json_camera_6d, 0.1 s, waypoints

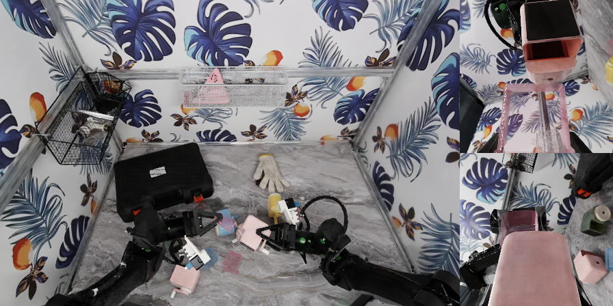R 85 228 688, -98 -15 10, 2 44 90, 54. L -35 184 685, 97 -19 12, -5 37 93, 54. Camera 872, 0 -67 -74
{"right": {"position": [0.085, 0.228, 0.688], "rotation": [0.176, -0.887, 0.427, 0.025, 0.437, 0.899], "gripper": 0.054}, "left": {"position": [-0.035, 0.184, 0.685], "rotation": [0.223, 0.910, -0.351, -0.045, 0.369, 0.928], "gripper": 0.054}}

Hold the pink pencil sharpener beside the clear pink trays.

{"right": {"position": [0.087, 0.221, 0.675], "rotation": [0.182, -0.913, 0.366, -0.009, 0.371, 0.929], "gripper": 0.013}, "left": {"position": [-0.035, 0.184, 0.685], "rotation": [0.222, 0.910, -0.350, -0.048, 0.369, 0.928], "gripper": 0.013}}
